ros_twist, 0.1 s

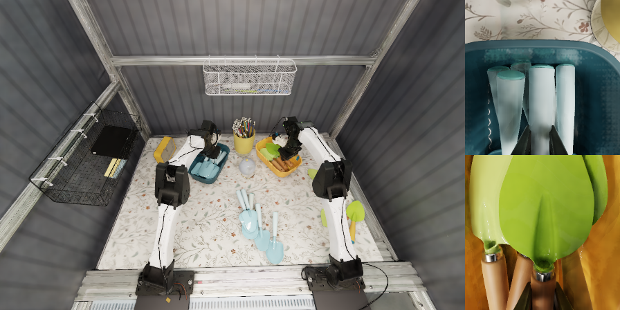R 519 -223 65, 15 4 -99, 53 -85 4, 23. L 552 153 60, 34 -16 -93, -41 -91 0, 19. Camera -49 60 799, 63 -1 -78, -2 -100 -1

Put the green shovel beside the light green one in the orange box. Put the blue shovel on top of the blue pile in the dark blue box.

right_twist: {linear: {x: -0.012, y: -0.008, z: -0.009}, angular: {x: -0.02, y: 0.03, z: 0.00}}
right_gripper: {position: 0.034}
left_twist: {linear: {x: 0.000, y: 0.000, z: 0.000}, angular: {x: 0.00, y: 0.00, z: 0.00}}
left_gripper: {position: 0.032}
